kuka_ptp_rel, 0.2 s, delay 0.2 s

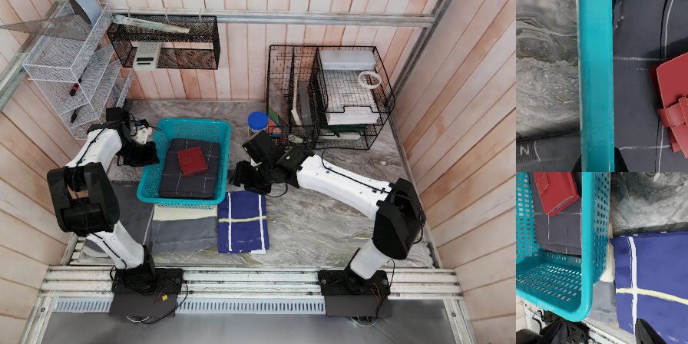R joints 51 91 74 -37 -11 58, 239 36 175, 20 56 -80, -2 -82 -58, 51. L joints 12 97 72 -50 16 7, 363 332 106, 30 -22 -93, 1 -97 23, 11. Camera -182 -14 909, 53 0 -85, 1 -100 1

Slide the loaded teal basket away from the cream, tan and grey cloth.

R: GRIP(50.1)
L: PTP_REL {A1 -0.89, A2 9.10, A3 12.49, A4 -2.79, A5 -0.47, A6 -1.38}
L: GRIP(0.0)
